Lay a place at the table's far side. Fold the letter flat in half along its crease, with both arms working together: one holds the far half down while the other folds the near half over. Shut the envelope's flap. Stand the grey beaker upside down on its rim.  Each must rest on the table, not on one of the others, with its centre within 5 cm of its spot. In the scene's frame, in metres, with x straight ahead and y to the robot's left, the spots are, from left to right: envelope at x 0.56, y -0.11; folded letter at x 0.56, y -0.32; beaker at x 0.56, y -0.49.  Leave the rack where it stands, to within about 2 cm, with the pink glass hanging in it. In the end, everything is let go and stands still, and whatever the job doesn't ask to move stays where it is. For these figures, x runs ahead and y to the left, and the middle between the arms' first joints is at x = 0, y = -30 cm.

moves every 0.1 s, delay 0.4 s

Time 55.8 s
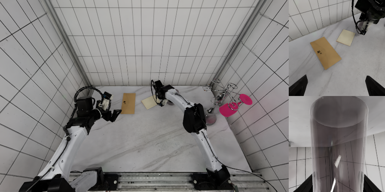C550 R562678402567554550444493582066 L457648352551552569581498442093

R501506498
R500505500
R499505501
R498505501
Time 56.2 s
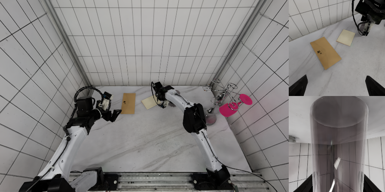C550 R564679399571553547444500583066 L457648352551552569581498442093

R498505501
R499505501
R499504501
R499504500
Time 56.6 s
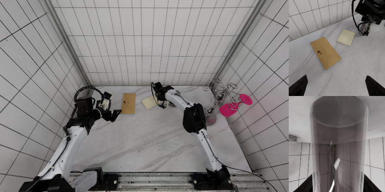C550 R564679398572552546445501584066 L457648352551552569581498442093

R499504500
R499504501
R499504501
R499503501
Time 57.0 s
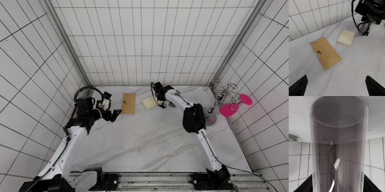C550 R564679399572552546445501584066 L457648352551552569581498442093

R499503500
R499503500
R499503500
R499503500
R499503500
R499503500
R499503500
R499503500
R500502499
R500501499499499500530
R500501500499499500530
R499497501500499500524
R500483504504500498500
R497471505508499498500
R493466505510497498500
R488463501510494498500
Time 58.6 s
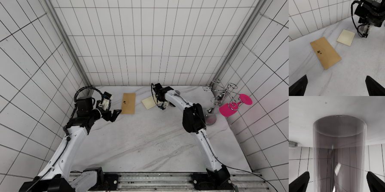C550 R564685398569557544444502583094 L457648352551552569581498442093

R483455497510492498500
R478449491510490497500
R473447486509489497500
R476446478507491497500
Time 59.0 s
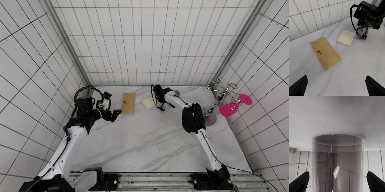C550 R563689398567559544443502582094 L457648352551552569581498442093

R481444473506495497500
R488441465505500496500
R494439458504504496500
R496438452504507496500
